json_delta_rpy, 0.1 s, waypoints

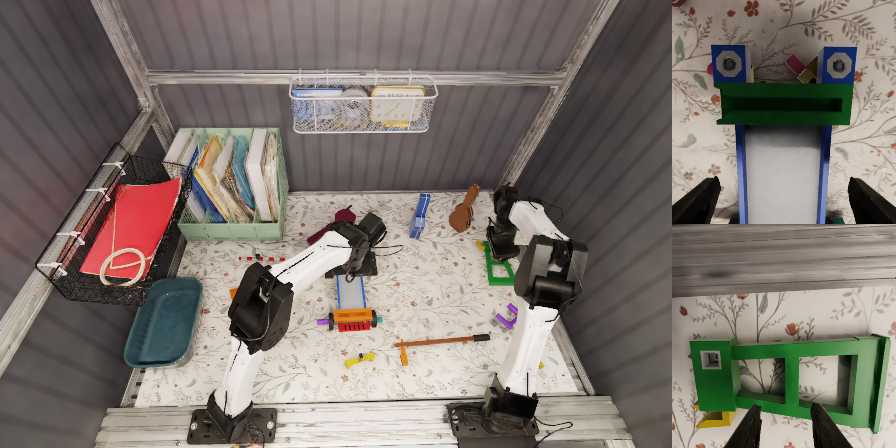R 433 -456 52, 1 -26 -97, -100 4 -2, 33. L 364 17 96, 28 0 -96, 3 -100 1, 88. Camera -107 67 894, 63 -1 -78, -2 -100 0

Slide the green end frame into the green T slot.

{"right": {"position": {"x": 1.1, "y": -3.3, "z": -17.9}, "rotation": {"roll": -0.2, "pitch": -0.6, "yaw": 0.5}, "grip": 0.37}, "left": {"position": {"x": 0.6, "y": 0.5, "z": -0.7}, "rotation": {"roll": 0.3, "pitch": 0.4, "yaw": -0.6}}}
